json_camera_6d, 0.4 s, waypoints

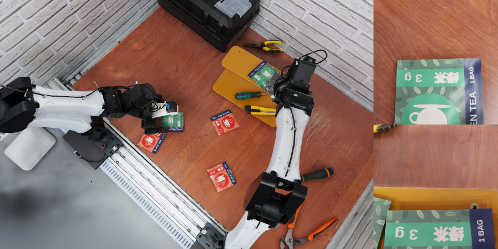R 334 -119 862, 31 -26 92, 85 52 -14, 77. L -80 -21 966, 63 22 75, 2 95 -30, 88. Camera 957, 0 -29 -96
{"right": {"position": [0.334, -0.119, 0.862], "rotation": [0.437, -0.817, -0.376, 0.845, 0.516, -0.140], "gripper": 0.077}, "left": {"position": [-0.080, -0.021, 0.966], "rotation": [0.778, -0.204, -0.594, 0.020, 0.954, -0.300], "gripper": 0.088}}

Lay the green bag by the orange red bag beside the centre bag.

{"right": {"position": [0.348, -0.122, 0.868], "rotation": [0.439, -0.799, -0.412, 0.822, 0.542, -0.176], "gripper": 0.072}, "left": {"position": [-0.080, -0.021, 0.966], "rotation": [0.778, -0.203, -0.595, 0.020, 0.954, -0.300], "gripper": 0.089}}
